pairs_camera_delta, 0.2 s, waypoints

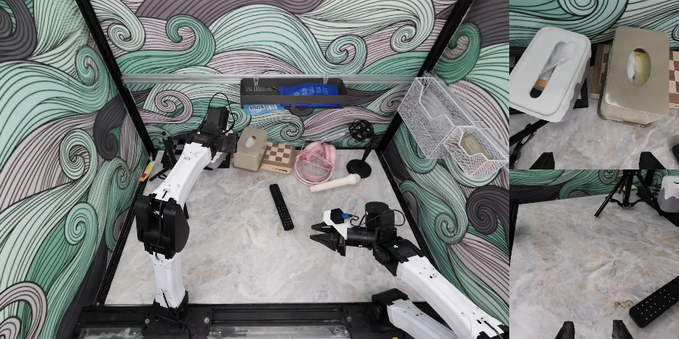R 183 191 744, -90 1 43, 29 -73 63, 28. L -108 -100 893, 6 -12 99, 100 8 -5, 60. Camera 878, 0 -65 -76

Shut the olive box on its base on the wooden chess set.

R: rotation rx=+0.0 ry=+0.0 rz=+0.1 grip=-1 | L: position x=-1 y=+0 z=-8 rotation rx=+0.2 ry=+0.1 rz=-0.4 grip=+1
